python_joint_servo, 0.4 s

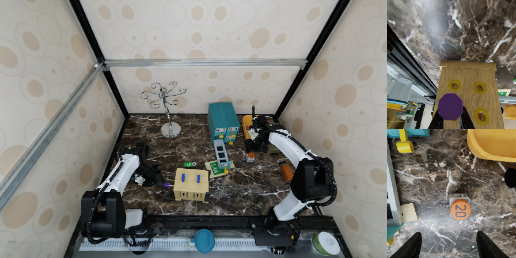R joints 8 95 77 -58 2 6, 350 -259 128, 23 0 -97, 4 -100 0, 64. L joints -2 74 50 -74 31 -85, 161 217 119, -13 -51 -85, 99 -9 -10, 17. Camera -137 68 883, 65 0 -76, 0 -100 1
right.servo_j([0.147, 1.666, 1.338, -1.009, 0.033, 0.104])
right.gripper.move(0.064)
left.servo_j([-0.031, 1.297, 0.870, -1.296, 0.533, -1.486])
left.gripper.move(0.017)

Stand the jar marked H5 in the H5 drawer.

right.servo_j([0.105, 1.707, 1.322, -0.984, 0.009, 0.049])
left.gripper.move(0.000)
